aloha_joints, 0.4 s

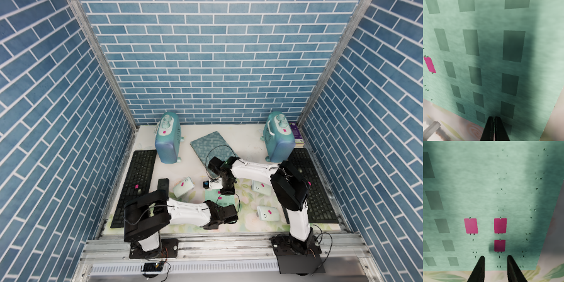R joints 50 117 83 -56 0 -40, 246 -21 31, 1 -1 -100, 100 -2 1, 24. L joints -74 96 46 -36 -24 17, 140 64 15, 42 4 -91, -91 2 -42, 0. Camera -129 64 884, 64 -1 -77, -2 -100 0
[-1.294, 1.667, 0.809, -0.631, -0.421, 0.293, 0.00, 0.866, 2.039, 1.444, -0.979, 0.006, -0.696, 0.26]

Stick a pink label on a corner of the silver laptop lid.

[-1.284, 1.679, 0.806, -0.563, -0.382, 0.317, 0.00, 0.867, 2.044, 1.443, -0.967, 0.005, -0.686, 0.27]
